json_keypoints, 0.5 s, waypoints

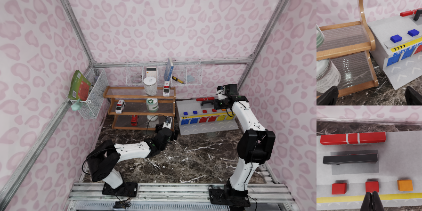R 506 -298 204, 60 8 -79, 13 -99 0, 0. L 340 28 168, 90 -24 -36, -27 -96 -2, 88. Camera -133 25 898, 66 9 -74, 8 -100 -5
{"right": {"points": [433.9, -307.6, 299.4, 505.1, -288.1, 204.2, 507.7, -307.9, 204.2]}, "left": {"points": [231.9, 57.2, 210.4, 325.8, -23.9, 166.3, 354.6, 80.7, 168.9]}}

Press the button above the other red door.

{"right": {"points": [448.0, -305.9, 258.6, 512.8, -288.1, 158.7, 515.5, -307.9, 158.9]}, "left": {"points": [233.8, 120.6, 191.7, 333.0, 42.1, 154.5, 358.1, 148.3, 157.6]}}
